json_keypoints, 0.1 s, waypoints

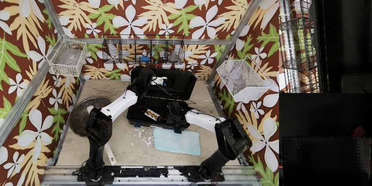R 320 -176 46, 37 -7 -93, -14 -99 1, 68. L 513 -12 313, 92 -32 -25, -23 10 -97, 86. Camera -116 69 887, 63 0 -78, 0 -100 0
{"right": {"points": [275.6, -167.6, 157.0, 326.5, -131.9, 45.2, 313.8, -219.5, 46.5]}, "left": {"points": [403.6, 25.6, 342.4, 501.4, -7.3, 261.6, 525.5, -17.6, 364.0]}}

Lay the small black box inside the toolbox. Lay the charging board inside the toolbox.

{"right": {"points": [275.6, -168.9, 151.4, 322.7, -153.3, 39.6, 315.6, -199.8, 40.0]}, "left": {"points": [414.0, 20.9, 338.8, 511.6, -16.8, 259.5, 534.0, -26.4, 363.3]}}
